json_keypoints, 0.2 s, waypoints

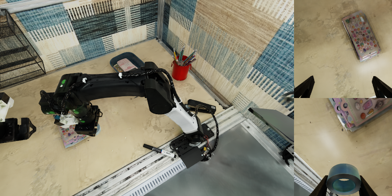R 203 61 121, 0 -2 -100, 88 -47 1, 50. L 267 279 204, 38 -15 -91, -35 -94 1, 94. Camera -136 7 701, 51 -28 -81, -49 -87 0
{"right": {"points": [203.2, 62.4, 241.0, 172.2, 77.1, 120.8, 233.9, 43.9, 121.2]}, "left": {"points": [220.8, 296.8, 313.6, 247.0, 225.8, 204.4, 286.4, 332.7, 203.8]}}

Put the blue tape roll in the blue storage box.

{"right": {"points": [235.9, 43.8, 253.5, 222.5, 51.4, 133.6, 247.0, 35.1, 133.5]}, "left": {"points": [220.8, 297.5, 313.6, 247.3, 226.2, 204.8, 287.1, 332.9, 204.2]}}
